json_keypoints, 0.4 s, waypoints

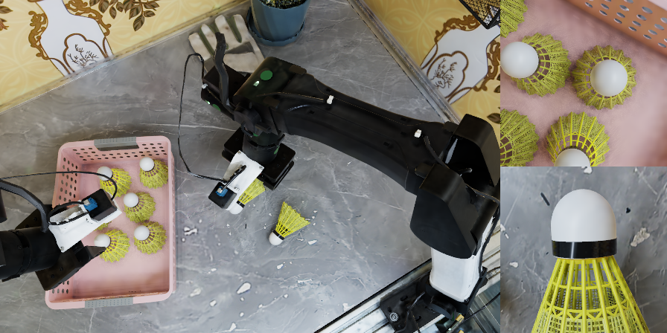R 339 -114 90, -11 16 -98, 90 43 -3, 62. L 356 173 144, 8 -41 -91, -100 -9 -5, 45. Camera 159 -3 745, 28 -16 -95, -49 -87 0
{"right": {"points": [352.0, -134.2, 207.9, 301.7, -132.1, 91.6, 375.5, -96.7, 89.1]}, "left": {"points": [347.0, 221.3, 253.2, 323.9, 169.7, 142.4, 388.7, 175.4, 145.4]}}

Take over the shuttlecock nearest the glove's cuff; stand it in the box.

{"right": {"points": [364.7, -131.8, 228.8, 295.5, -91.3, 131.7, 364.9, -59.9, 125.4]}, "left": {"points": [321.2, 211.2, 265.1, 303.8, 128.5, 173.7, 369.1, 134.2, 179.9]}}
